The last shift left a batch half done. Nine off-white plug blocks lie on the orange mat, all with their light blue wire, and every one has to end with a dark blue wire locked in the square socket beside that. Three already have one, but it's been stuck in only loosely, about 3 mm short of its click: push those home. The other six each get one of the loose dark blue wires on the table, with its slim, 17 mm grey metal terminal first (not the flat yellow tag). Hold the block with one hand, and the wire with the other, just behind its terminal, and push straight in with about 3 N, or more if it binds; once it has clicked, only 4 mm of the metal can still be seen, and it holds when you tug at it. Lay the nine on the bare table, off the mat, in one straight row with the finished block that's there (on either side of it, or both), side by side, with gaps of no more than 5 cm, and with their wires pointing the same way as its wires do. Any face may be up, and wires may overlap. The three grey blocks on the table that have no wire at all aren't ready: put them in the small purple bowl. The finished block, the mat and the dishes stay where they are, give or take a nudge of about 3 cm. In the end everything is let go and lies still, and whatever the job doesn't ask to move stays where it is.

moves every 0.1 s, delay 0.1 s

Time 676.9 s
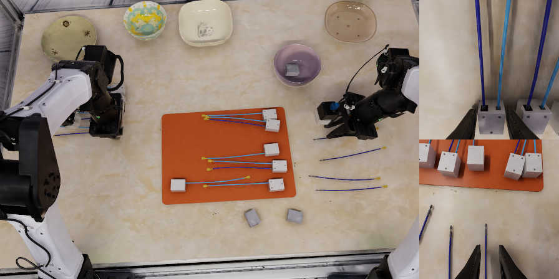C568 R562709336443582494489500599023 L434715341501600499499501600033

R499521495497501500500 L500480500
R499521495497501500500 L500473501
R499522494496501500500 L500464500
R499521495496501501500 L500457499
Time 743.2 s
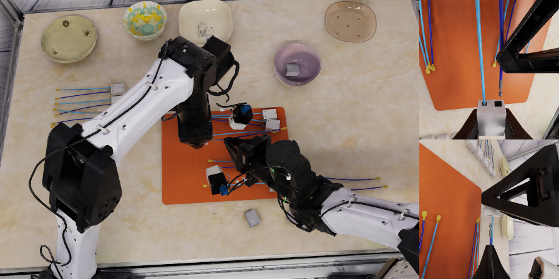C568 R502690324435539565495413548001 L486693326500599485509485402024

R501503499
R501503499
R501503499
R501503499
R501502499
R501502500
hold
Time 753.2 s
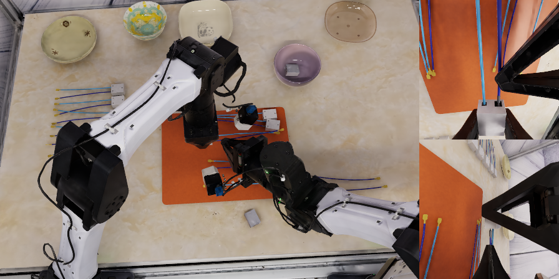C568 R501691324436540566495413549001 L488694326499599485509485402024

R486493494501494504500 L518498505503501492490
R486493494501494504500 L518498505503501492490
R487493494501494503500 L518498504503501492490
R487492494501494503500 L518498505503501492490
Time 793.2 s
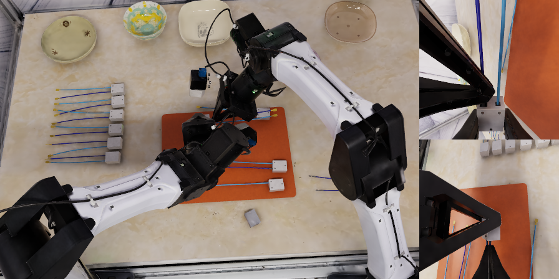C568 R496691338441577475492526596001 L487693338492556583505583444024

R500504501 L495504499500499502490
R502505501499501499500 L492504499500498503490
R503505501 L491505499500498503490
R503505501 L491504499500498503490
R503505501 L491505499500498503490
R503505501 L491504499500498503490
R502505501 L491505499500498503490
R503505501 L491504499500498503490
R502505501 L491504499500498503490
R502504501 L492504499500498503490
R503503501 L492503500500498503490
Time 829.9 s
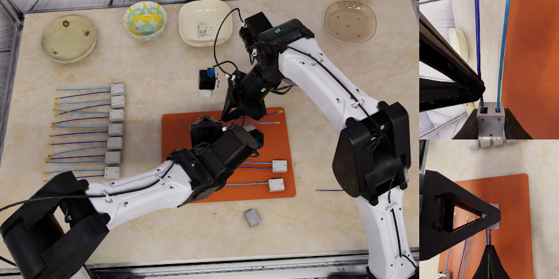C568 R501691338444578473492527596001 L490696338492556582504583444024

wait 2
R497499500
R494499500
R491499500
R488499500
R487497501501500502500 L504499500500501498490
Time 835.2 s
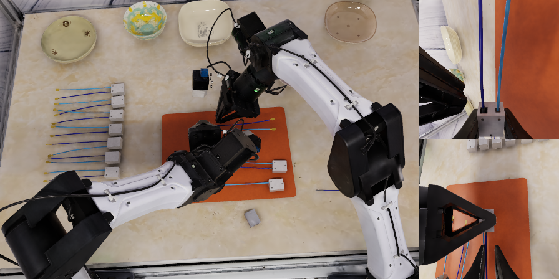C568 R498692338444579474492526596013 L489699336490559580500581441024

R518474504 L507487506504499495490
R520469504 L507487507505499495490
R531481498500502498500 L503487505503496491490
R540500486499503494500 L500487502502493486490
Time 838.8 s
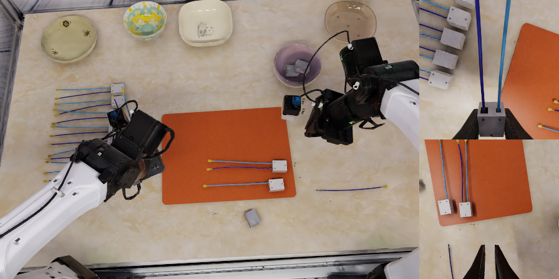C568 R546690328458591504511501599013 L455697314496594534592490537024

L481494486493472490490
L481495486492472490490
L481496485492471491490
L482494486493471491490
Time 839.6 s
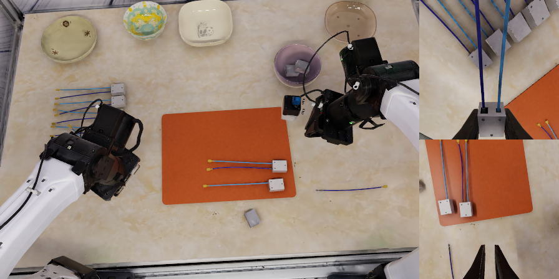C568 R546690328458591504511501599013 L445698307498598517557487581024

L482492486493471495490
L482492486492471495490
L483491486492471496490
L483490486493471497490
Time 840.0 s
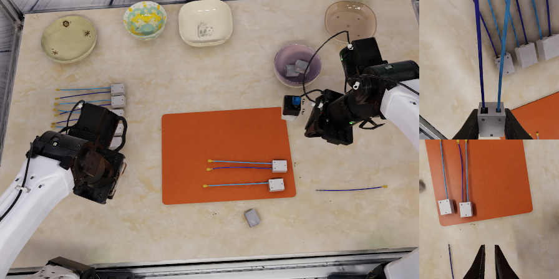C568 R546690328458591504511501599013 L439698303499600509531492595024

L484490487493471498490
L483491487492471498490
L489506490494480499490
L496521493496490500490
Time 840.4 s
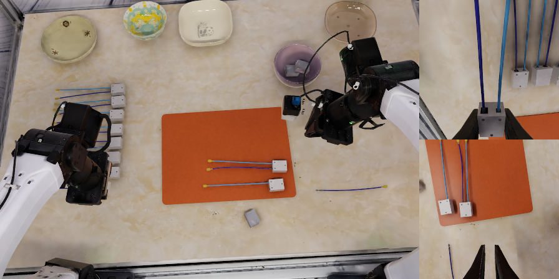C568 R546690328458591504511501599013 L434698300500600502504498600024

L501533494498497500490
L502531497
L503524506
L503518512504500499490
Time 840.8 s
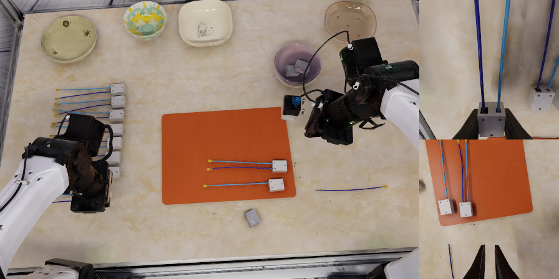C568 R546690328458591504511501599013 L434707296500600496499504600024

L502513511
L501510510
L500507510
L500506509
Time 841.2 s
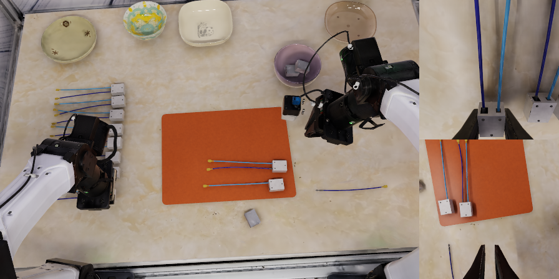C568 R546690328458591504511501599013 L434712300501600499499501600024

L500505508
L500503508
L499502509
L499501509
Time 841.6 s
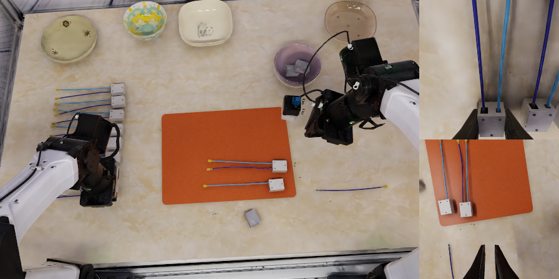C568 R546690328458591504511501599013 L435715301501600498499502600025

L499500510
L499497509
L499497508
L499497507
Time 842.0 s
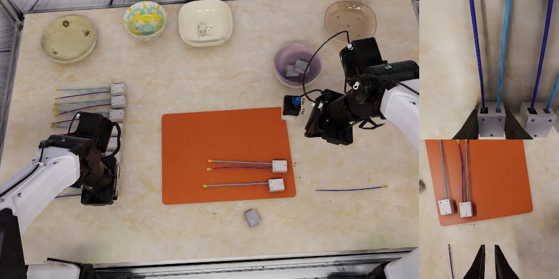C568 R546690328458591504511501599013 L435716302501600498499502600025

L499497506
L499497506
L499497506
L499497505
L500497504
L500498502
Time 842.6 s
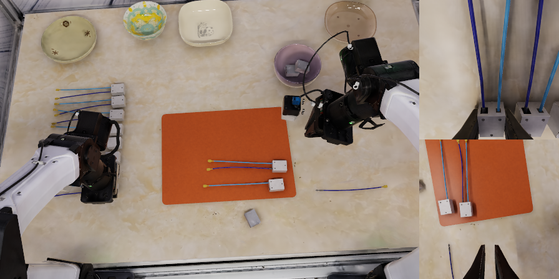C568 R546690328458591504511501599013 L434715304501600499499501600024

hold
hold
L499500498
L499500498
L499500498
L499500498
L499500498
L499500498
L499500498
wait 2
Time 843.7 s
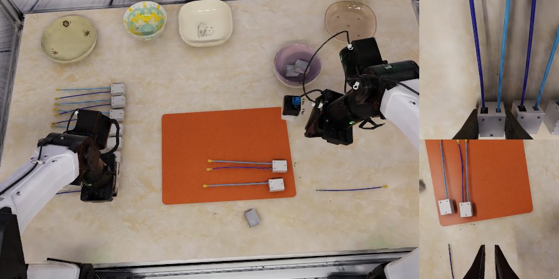C568 R546690328458591504511501599013 L434715304501600500499500600024

hold
hold
hold
R492510492499498492528 L500500500500500500514
R484520485498497484528 L500501500500500501509
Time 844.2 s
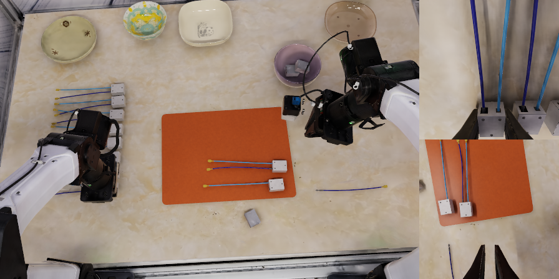C568 R546690328459591503511501599019 L434715304501600499499501600025

R486519487499498484515 L500501500500500501507
R489522489500500480500
R492524492501502477500
R496521496502503480500
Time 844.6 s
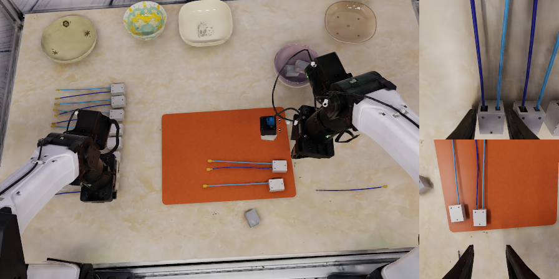C568 R538696321472596498505504600040 L434715304501600499499501600033

R492523492501501479500 L500494500
R493524492502502477500 L500488500
R496518496502502480500 L500488500
R499510501503502487500 L501481502
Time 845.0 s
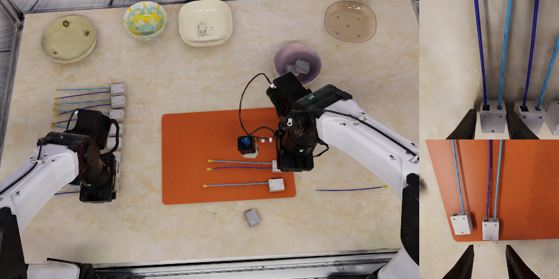C568 R533705315492600495502505600040 L434714304500600498499502600033

R507499509505504493500 L501475501
R509494512505504496500 L511470506501499499510
R507494511505503497500 L521469509501499499510
R506494510504503498500 L528478510500499500506
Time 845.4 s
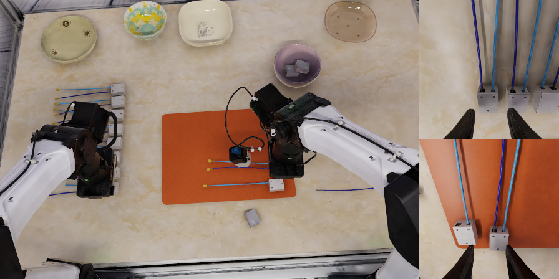C568 R532707314499600495502505600040 L435707306500600500499500600039

R504494509504502499500 L528487508
R502494507503501500500 L523495505497497500500
R500496503 L514498502497497500500
R499497501 L512497503499497500500
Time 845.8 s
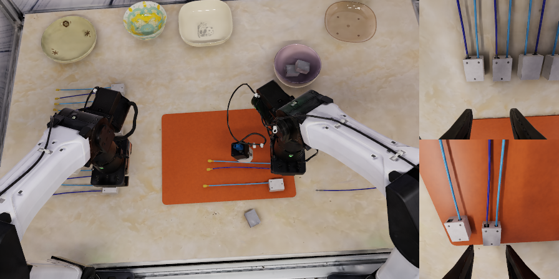C568 R533707316501600498504502600040 L444703309500600500501500600042

R499497501 L512498503
R499497500 L514498504
R499497500 L512498505
R499497500 L511498505
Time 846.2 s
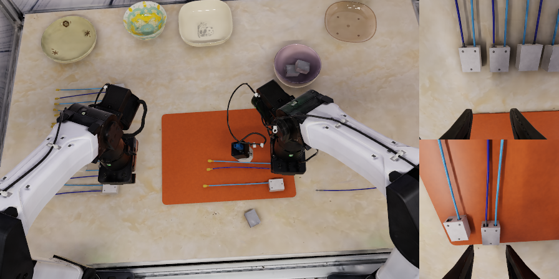C568 R533706316501600498504502600040 L447703311500600500500500600042

L510498504
L510499504
L509499503
L507499502
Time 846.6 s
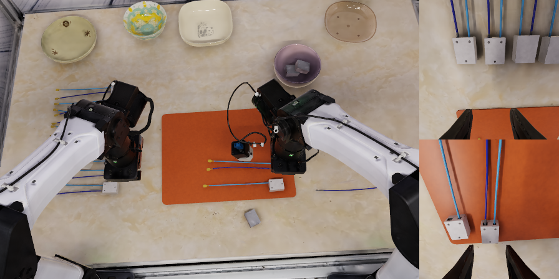C568 R533706316501600499504501600040 L450702312500600500500500600042

L504499501
L503499501
L503499501
L503499501
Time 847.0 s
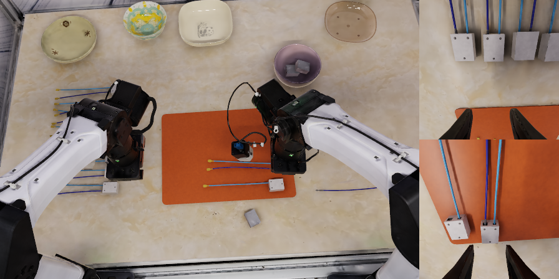C568 R533706316501600499504501600040 L450702312500600500499500600042

L502499501
L502499500
hold
hold
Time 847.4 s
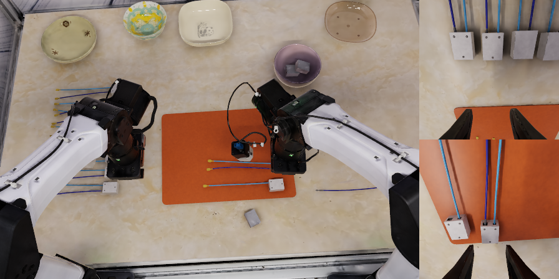C568 R533706316501600499504501600040 L451702313500600500499500600042

hold
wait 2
L488504494499500499494
L477508488499500499494
L471511483
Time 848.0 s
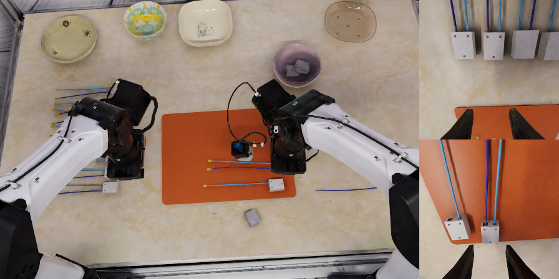C568 R533706316500600499504501600040 L450703312500600499498501600038

L478507488
L484504493503503498500
L486504496504503498500
L484506494503502498500
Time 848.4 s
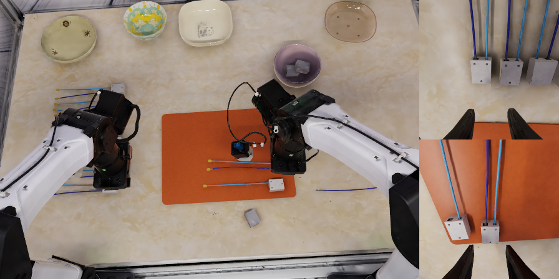C568 R533706316500600499504501600040 L443705307499600496497504600037

L486505495503502499500
L490504497503502499500
L491503497503502499500
L490503497503502499500
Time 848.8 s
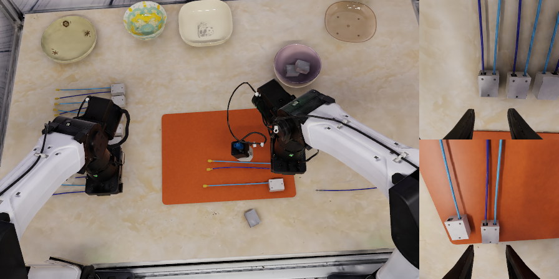C568 R533706316500600499504501600040 L439707305500600496497504600037

L490503497503502499500
L490503497503502499500
L493503498503502499500
L495502499503502499500
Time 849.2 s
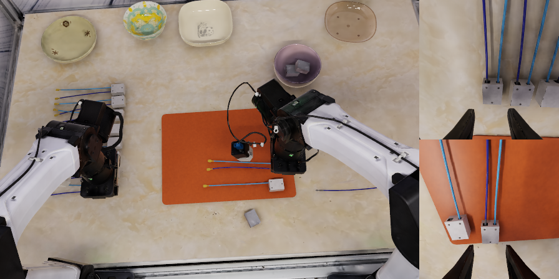C568 R533706316500600499504501600040 L436707304500600496497504600037

L497501500503502499500
L497501500503501499500
L497501500
L498501500
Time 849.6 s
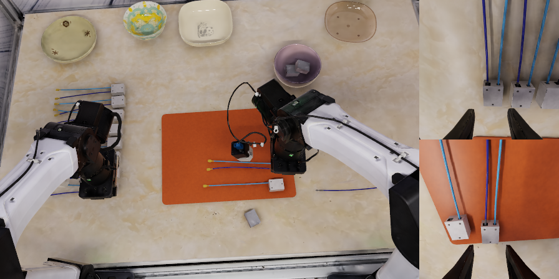C568 R533706316500600499504501600040 L436708303500600497498503600037

hold
hold
hold
hold
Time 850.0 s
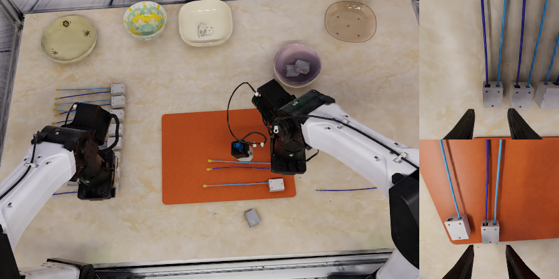C568 R533706316500600499504501600040 L435708303500600499498501600037

hold
hold
L499507500499501500500
L497514500
L498518500
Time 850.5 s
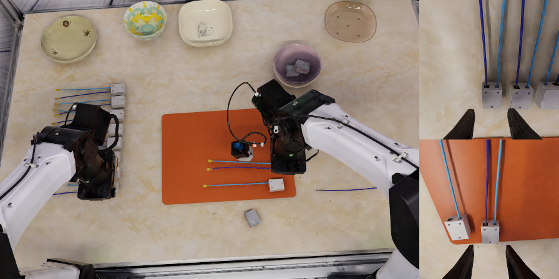C568 R533706316500600499504501600040 L435708304501600499499501600037

L499518500
L501516502
L501513502
L501511502
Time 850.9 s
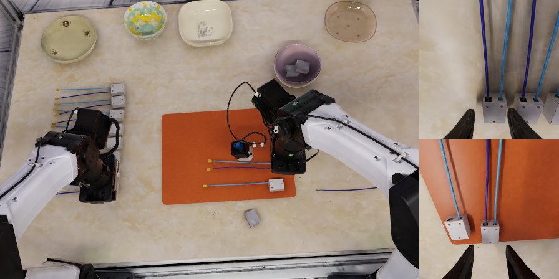C568 R533706316500600499504501600040 L435713303501600499499501600037

L500510501
L500508501
L500506499
L500505499
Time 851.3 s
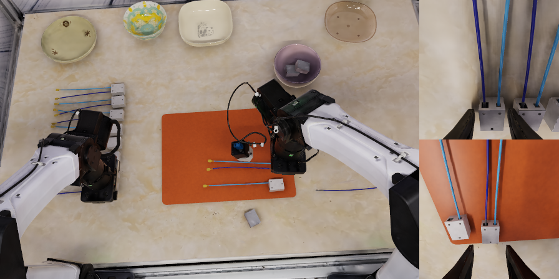C568 R533706316500600499504501600040 L435714304501600500499500600037

L500504498
L500504498498501500483
L500504498498501500483
L500504498498501500491
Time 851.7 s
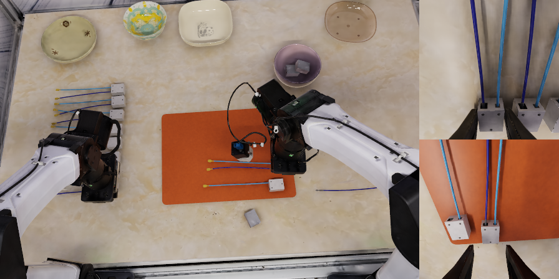C568 R533706316500600499504501600040 L435715304501600500499500600027

L500503498499500500495
L500503498499500500495
L500503498499500500495
L500503498499500500476
L500503498
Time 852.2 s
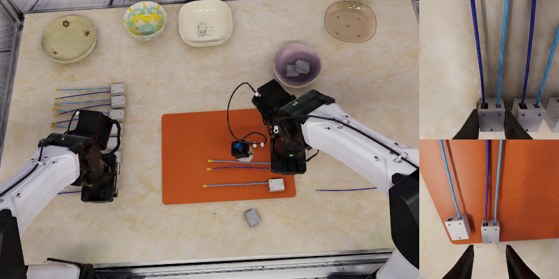C568 R533706316500600499504501600040 L435715304501600500500500600024

L500496498
L500489498
L500478498
L500467498
R500496501 L503453502500507500490
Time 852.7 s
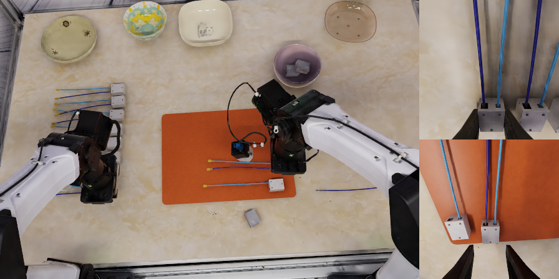C568 R533706316500600499504501600040 L435713303501600498500502600024

R500491501 L506446502501513500490
R500488501 L506451498500516500490
R498482503499500501500 L508459494500520501490
R497477505500500502500 L510464494500524502490
